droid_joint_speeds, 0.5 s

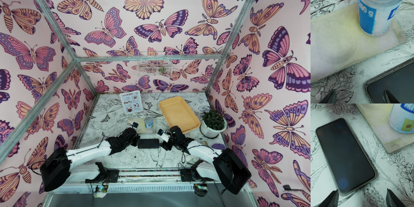R joints 34 69 22 -1 -21 -19, 207 -87 60, 32 66 -69, 89 -46 -4, 58. L joints -49 72 33 -12 -17 -18, 241 99 81, 61 -26 -75, -41 -91 -1, 58. Camera -120 -51 891, 63 1 -77, -1 -100 -2

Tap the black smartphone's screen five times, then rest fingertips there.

[-0.22, -0.06, 0.10, -0.25, -0.15, -0.17, 0.00, 0.20, -0.04, 0.03, -0.03, 0.12, 0.16, 0.00]
